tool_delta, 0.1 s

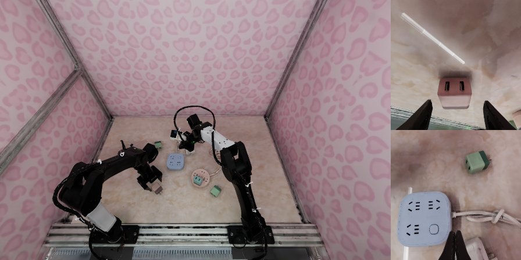R -92 804 538, -64 77 4, 7 1 100, 0. L -218 850 333, 23 95 -19, 69 -2 72, 64. Camera 891, -1 77 64, 100 1 0

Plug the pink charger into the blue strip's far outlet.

R500500500 L502496519503499497500
